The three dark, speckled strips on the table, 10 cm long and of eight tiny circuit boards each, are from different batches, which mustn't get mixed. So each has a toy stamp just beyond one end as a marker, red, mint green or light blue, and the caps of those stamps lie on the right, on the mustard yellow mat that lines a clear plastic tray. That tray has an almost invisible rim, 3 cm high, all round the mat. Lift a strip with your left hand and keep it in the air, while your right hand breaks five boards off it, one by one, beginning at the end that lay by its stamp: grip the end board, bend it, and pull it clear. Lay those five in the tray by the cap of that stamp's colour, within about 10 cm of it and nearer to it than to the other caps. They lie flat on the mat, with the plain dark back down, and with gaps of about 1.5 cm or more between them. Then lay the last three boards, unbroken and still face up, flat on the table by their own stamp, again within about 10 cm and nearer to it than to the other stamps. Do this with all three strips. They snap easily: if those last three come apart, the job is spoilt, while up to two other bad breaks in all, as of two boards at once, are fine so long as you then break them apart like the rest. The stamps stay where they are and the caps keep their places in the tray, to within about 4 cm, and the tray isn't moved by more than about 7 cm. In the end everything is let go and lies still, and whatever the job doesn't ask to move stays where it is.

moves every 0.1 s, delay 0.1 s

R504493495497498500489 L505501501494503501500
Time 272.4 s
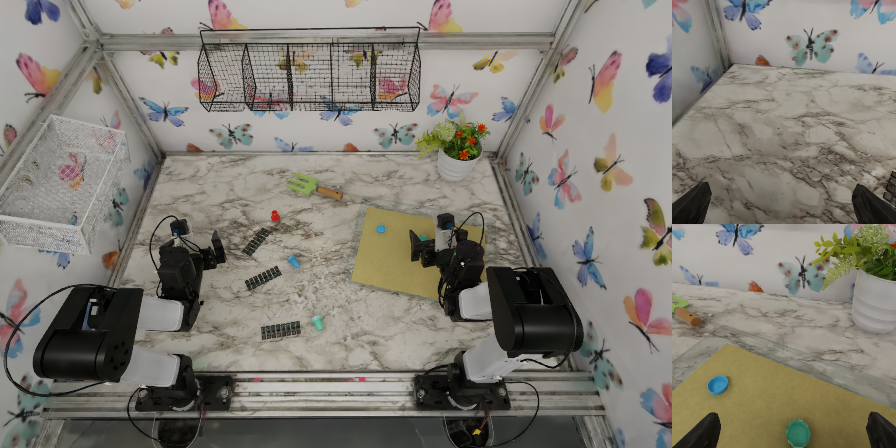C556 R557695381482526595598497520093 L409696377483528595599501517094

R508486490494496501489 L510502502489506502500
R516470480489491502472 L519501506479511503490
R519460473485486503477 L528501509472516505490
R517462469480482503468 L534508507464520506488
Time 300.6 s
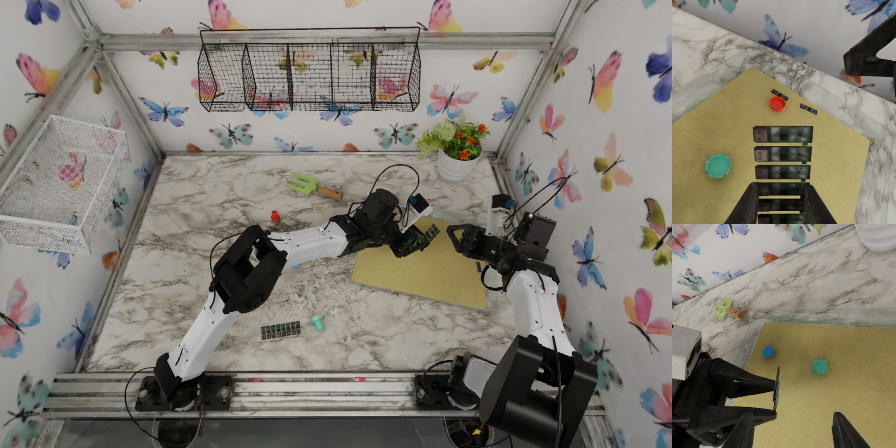C556 R568678369460551576586549513050 L554695371587548513528474408031

R481498526505494497500
R486498532506498498500
R492508518501501500500
R496517503497503502500
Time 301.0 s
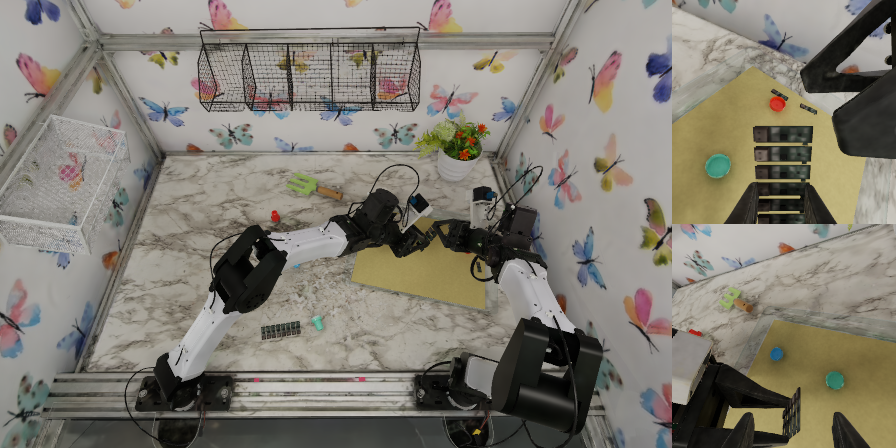C556 R561681374455552573586545521050 L554695371587548513528474408031

R499513497497503502500
R498509497498502502500
R498499501
R498495503
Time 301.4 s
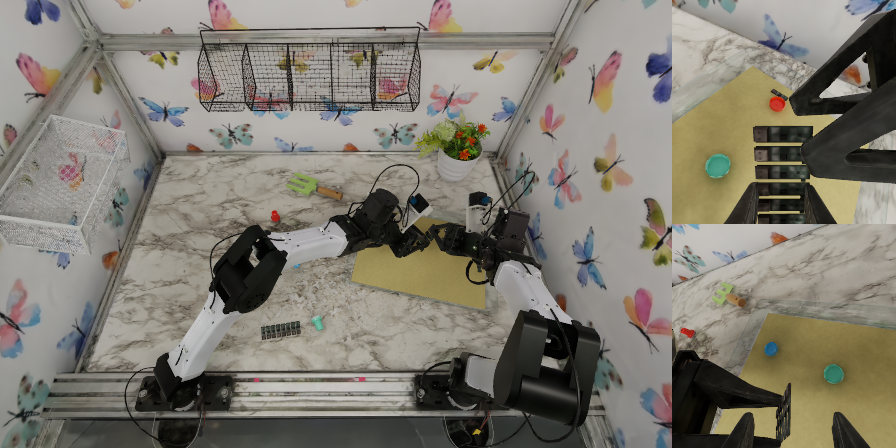C556 R561686374456554572586547517050 L554695371587548513528474408031

R498496502
R498496502
R498497501
R497497501
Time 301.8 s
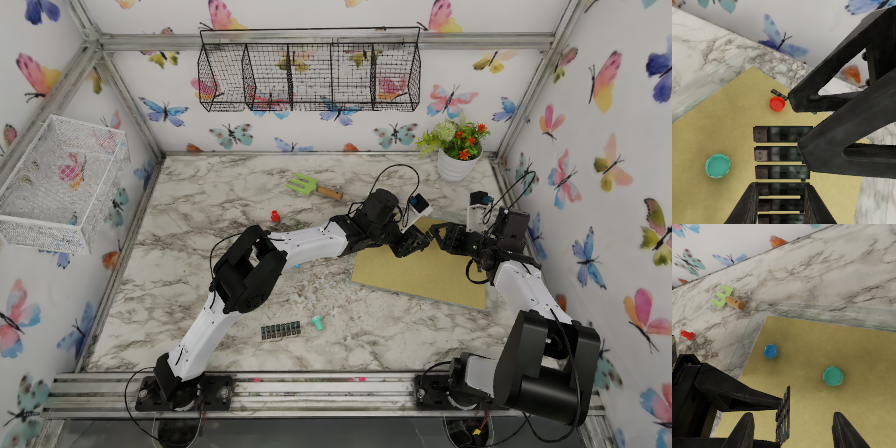C556 R561685374456553572586547517050 L554695371587548513528474408031

R498498500
R499498500
hold
hold
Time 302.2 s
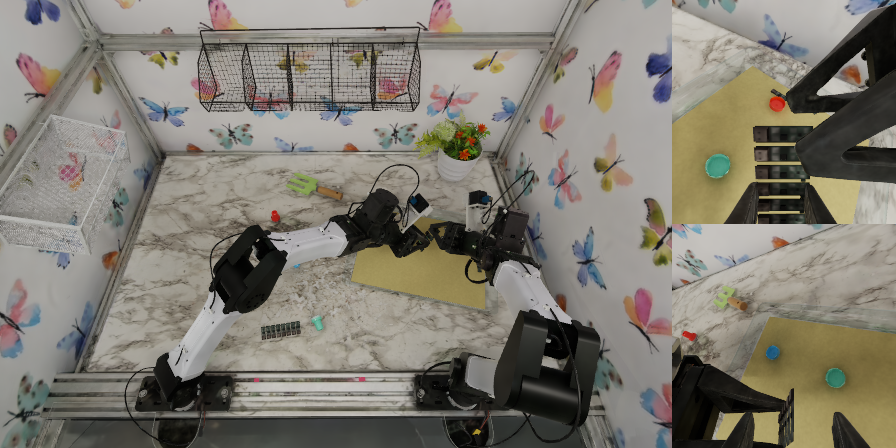C556 R561685374456553572586548517050 L554695371587548513528474408031

R500499500495506508460
R500499500490511516460
R500499500491510514470
R500499500494507509490
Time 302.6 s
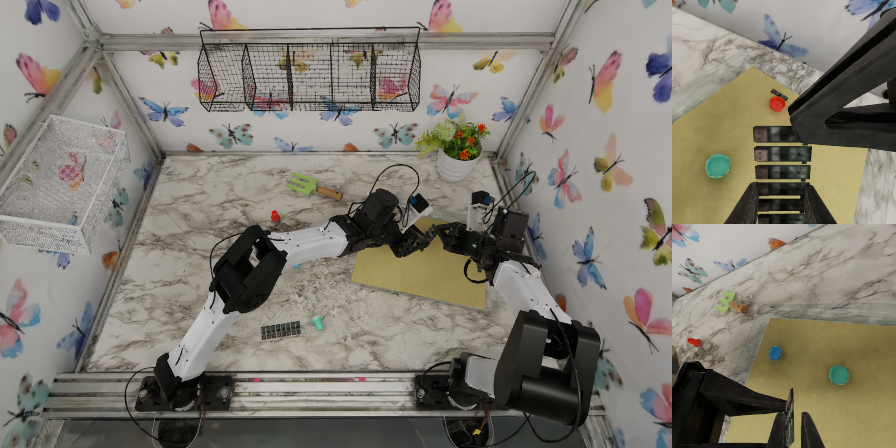C556 R561685375456553572583555510006 L554695371587548513528474408031

R500499500497503505500
R500498500499502502500
hold
R499498500494507511500
